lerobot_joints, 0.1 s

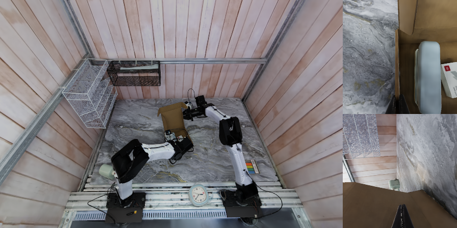R joints 16 148 123 -34 -73 32, 489 4 105, -12 96 -25, 3 -25 -97, 0. L joints -55 105 61 -31 -41 -68, 296 75 51, 65 22 -73, 31 -95 -1, 6. Camera -121 61 878, 64 0 -77, -1 -100 -1
{"right_j1.pos": 16.3, "right_j2.pos": 148.1, "right_j3.pos": 123.2, "right_j4.pos": -33.8, "right_j5.pos": -72.6, "right_j6.pos": 32.4, "right_grip.pos": 0, "left_j1.pos": -55.2, "left_j2.pos": 105.2, "left_j3.pos": 60.9, "left_j4.pos": -31.1, "left_j5.pos": -41.1, "left_j6.pos": -67.8, "left_grip.pos": 6}

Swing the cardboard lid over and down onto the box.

{"right_j1.pos": 16.1, "right_j2.pos": 142.6, "right_j3.pos": 118.4, "right_j4.pos": -35.5, "right_j5.pos": -73.9, "right_j6.pos": 30.9, "right_grip.pos": 0, "left_j1.pos": -55.2, "left_j2.pos": 105.2, "left_j3.pos": 60.9, "left_j4.pos": -31.1, "left_j5.pos": -41.1, "left_j6.pos": -67.7, "left_grip.pos": 4}
